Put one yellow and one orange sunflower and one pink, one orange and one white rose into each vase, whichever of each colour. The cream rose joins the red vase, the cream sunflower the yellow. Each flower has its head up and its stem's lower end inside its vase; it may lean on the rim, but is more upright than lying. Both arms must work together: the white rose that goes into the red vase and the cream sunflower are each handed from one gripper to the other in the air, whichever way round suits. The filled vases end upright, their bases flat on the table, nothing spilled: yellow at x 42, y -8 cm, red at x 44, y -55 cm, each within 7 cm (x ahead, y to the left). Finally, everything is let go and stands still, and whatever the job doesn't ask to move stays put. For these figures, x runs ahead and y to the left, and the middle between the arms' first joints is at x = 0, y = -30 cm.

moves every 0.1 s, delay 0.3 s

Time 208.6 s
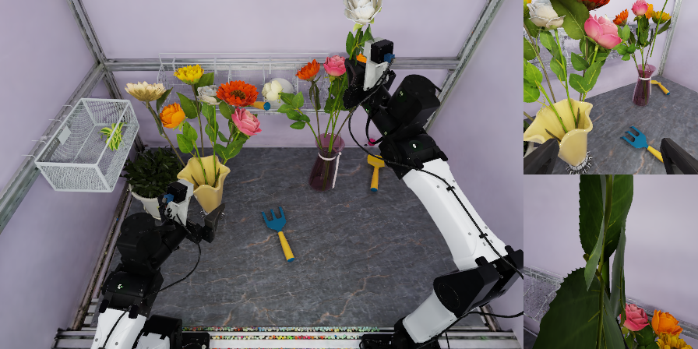C550 R548584400464477590593485534004 L466641346548511587587503451088

R507513517497506498497 L494499500498498498500
R506513517497505498497 L494499500498498499500
R506512518498505498497 L494499500
R506511517498504498497 L495498500498499499500
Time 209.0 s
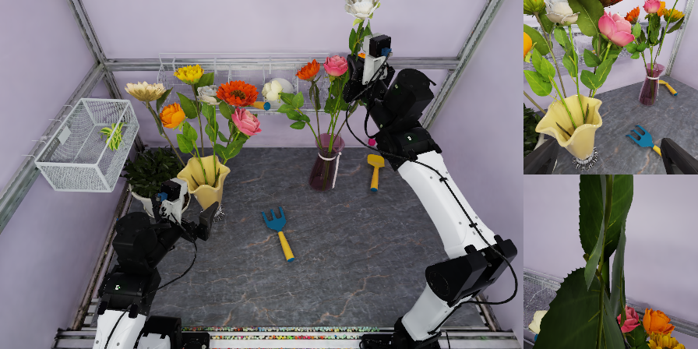C550 R551585406469478593595486528004 L463641347544512589590502456088

R506508515499504499497 L495498500498499499500
R506506513499504499497 L497499500498499499500
R505506513499504499497 L496500500
R505504511500504499497 L497501500
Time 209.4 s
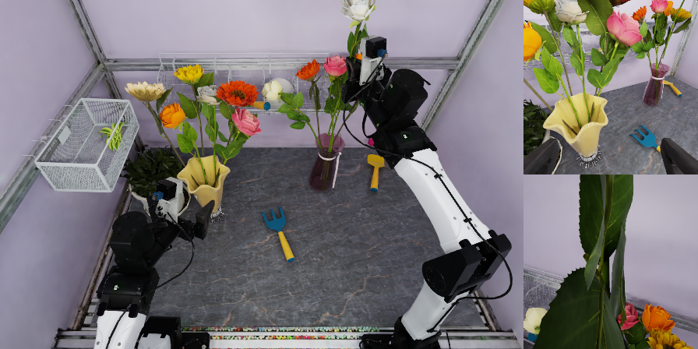C550 R551589410471481594595486527004 L460641347541513590591502459088

R505504509500503499497 L498500500
R505503507500503499497
R505502507500503499497
R504503506500503499497
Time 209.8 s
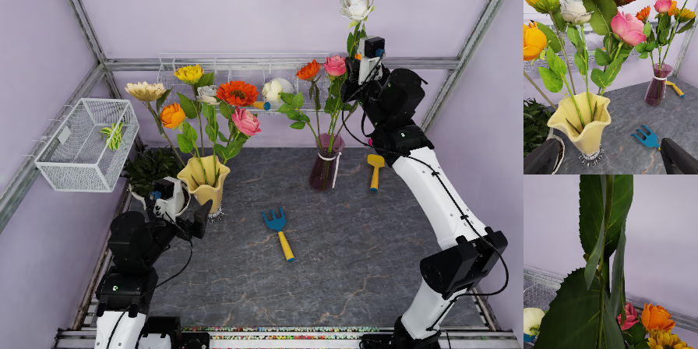C550 R551590412472481594596486526004 L459641348539513591592501460088

R504503507500503499497
R503503506
R502502504
L500502501
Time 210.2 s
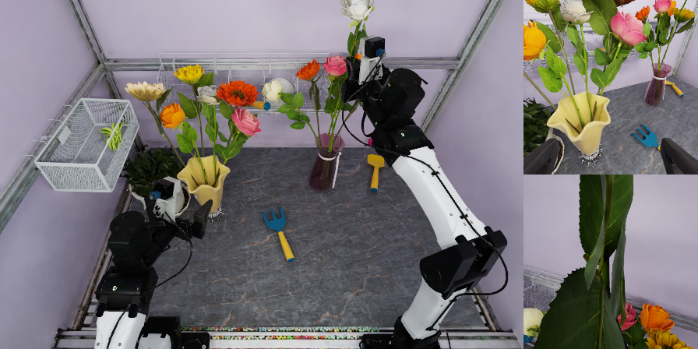C550 R552590412472481594596486525004 L459641347540513591592501460088

R501498499
R500497499
R500498499
hold
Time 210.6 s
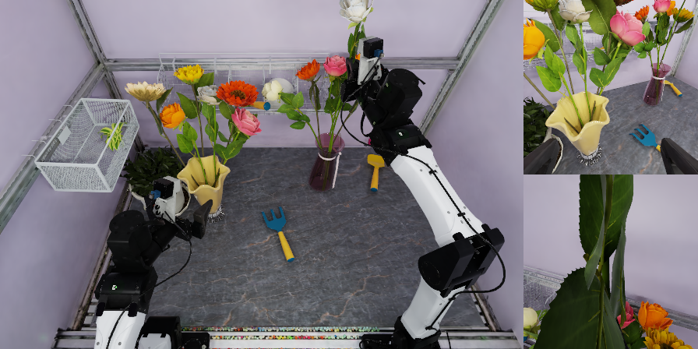C550 R553591414474482595596486524004 L459641347540514590591500459088

hold
hold
hold
R496514502499499497497
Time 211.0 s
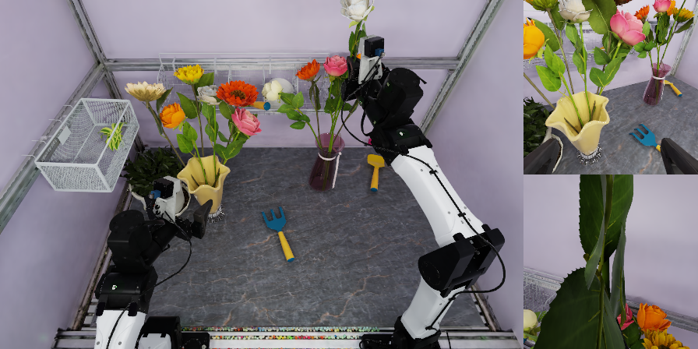C550 R553590414474481595596486523004 L459641347540514590591500459088

R492528504499499495497
R489541506498498493497
R487544504498497493497
R490534500500496494497
R490527498502496495497
R490525497502495495497
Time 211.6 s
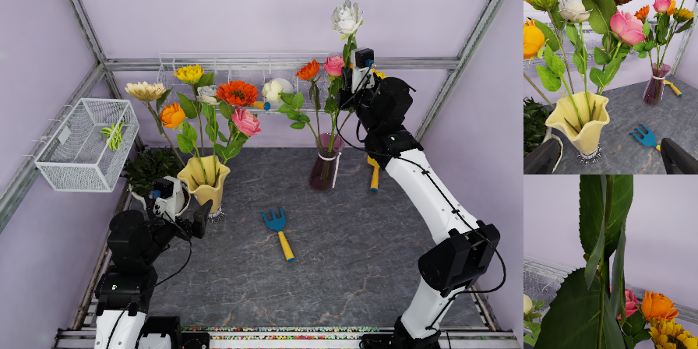C550 R552602417474487596596482523004 L459641347540514590591500459088

R491527497501495496497
R491529499500494496497
R492532500499494497497
R492535502498493497497
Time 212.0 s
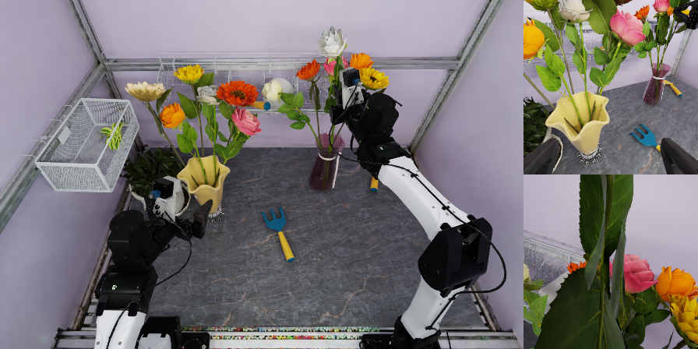C550 R550615419472492596594477525004 L459641347540514590591500459088

R494540504496493498497
R496546507494493498497
R498551509493493498497
R497550508492492499497
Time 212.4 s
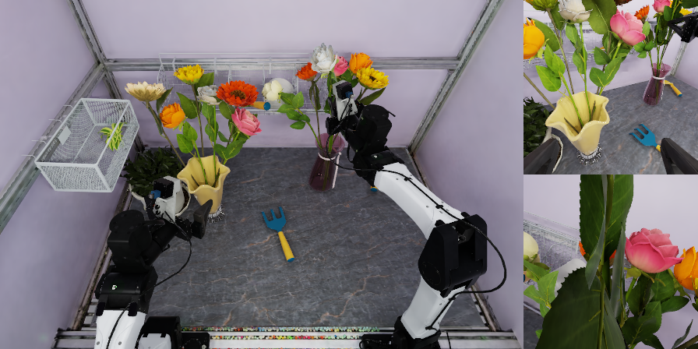C550 R548624419467494594592475530004 L459641347540514590591500459088

R496544505493492500497
R496536503494493501497
R495524500496494502497
R494522500496494502497
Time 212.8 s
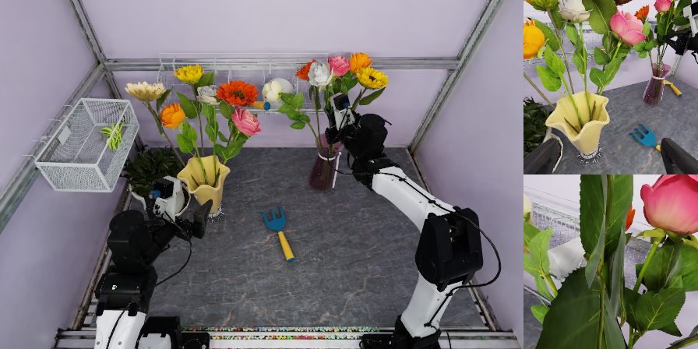C550 R549637423463501593590475536004 L459641347540514590591500459088

R494522500496494502497
R495524500495494502497
R496526500495495502497
R496524499495495502497
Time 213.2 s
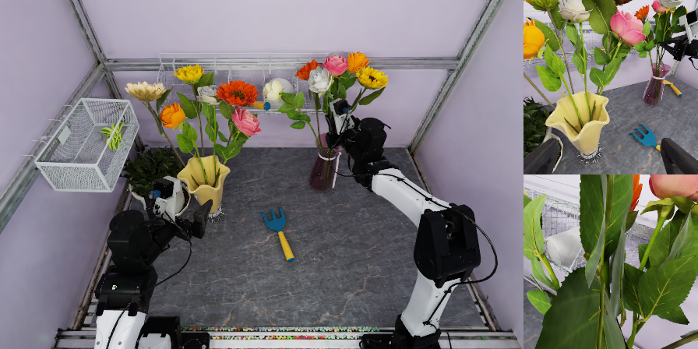C550 R549642424461503592589475539004 L459641347540514590591500459088

R496523499495496502497
R496523500495496502497
R496522500495496502497
R495520499495496502497
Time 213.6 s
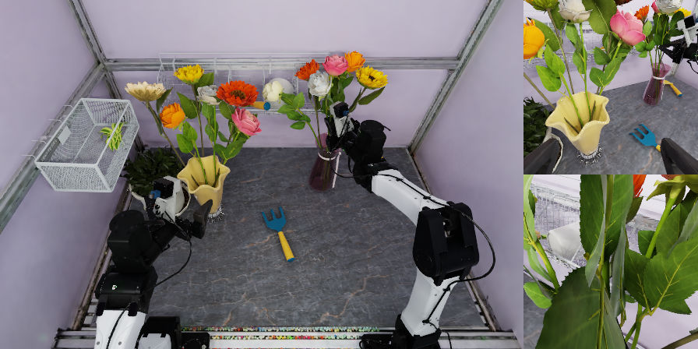C550 R550646424458504591588476542004 L459641347540514590591500459088

R495518498496496502497
R495516498496497502497
R495516498496497502497
R495515498496497502497
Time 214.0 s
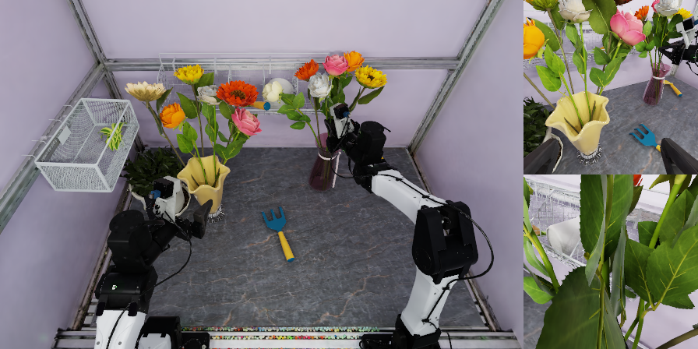C550 R550648425457505590588477543004 L459641347540514590591500459088

R494515498496497502497
R495510498497497501497
R497504498
R497500498
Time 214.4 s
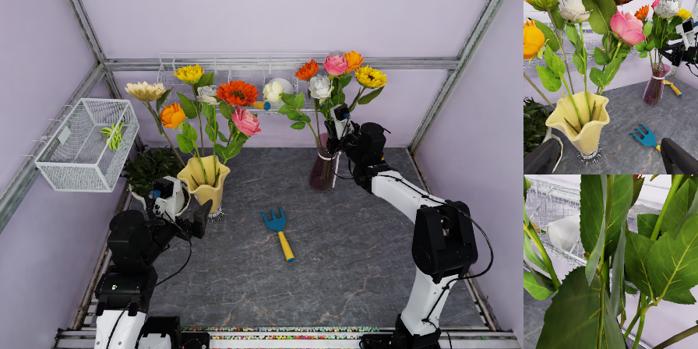C550 R550650425457506590588479543004 L459641347540514590591500459088

R498499499
hold
hold
R499499499500500500523
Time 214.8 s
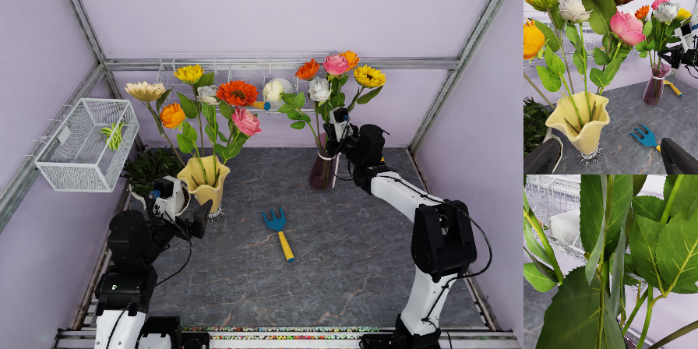C550 R550652424455508589587480545004 L459641348540514590591500459088

R500499500500500500523
R500499500500501500517
hold
hold
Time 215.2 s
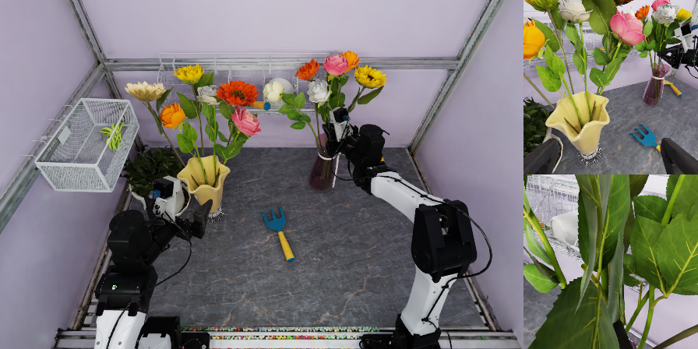C550 R549652424454508589587481546017 L459641348540514590591500459088

R502499501
R508499488500501499522
R515499475500501499522
R521496464501501499512
